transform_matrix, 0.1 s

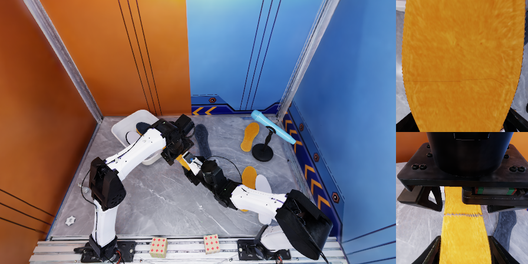R 301 -16 171, 75 58 -33, 66 -71 25, 56. L 355 30 163, 27 -6 -96, 64 -73 22, 90. Camera -129 -56 878, 65 0 -76, -1 -100 -1
right matrix: 0.088 0.658 0.748 0.301 0.401 -0.711 0.578 -0.016 0.912 0.248 -0.327 0.171; gripper: 0.056
left matrix: 0.717 0.642 0.271 0.355 0.678 -0.733 -0.056 0.030 0.163 0.223 -0.961 0.163; gripper: 0.090

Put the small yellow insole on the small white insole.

right matrix: 0.088 0.658 0.748 0.301 0.400 -0.711 0.578 -0.016 0.912 0.248 -0.326 0.171; gripper: 0.036
left matrix: 0.704 0.650 0.286 0.352 0.692 -0.719 -0.066 0.035 0.163 0.244 -0.956 0.172; gripper: 0.092
